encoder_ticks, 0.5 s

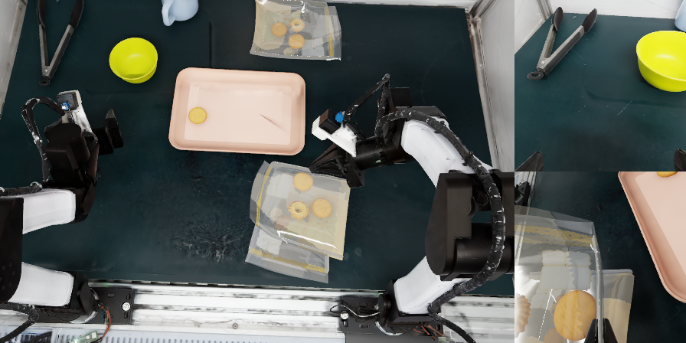R joints 3 101 61 -54 -57 -68, 275 -150 100, -9 83 -55, 91 -16 -39, 2. L joints -2 90 21 43 -12 -4, 379 333 74, 88 20 -43, 21 -98 -2, 94. Camera -23 -38 918, 33 1 -94, 3 -100 0
2077,3202,2738,1432,1402,1273,2,2027,3074,2288,2541,1908,2002,94

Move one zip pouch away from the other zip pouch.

2079,3193,2736,1431,1390,1277,0,2027,3074,2288,2541,1908,2002,94
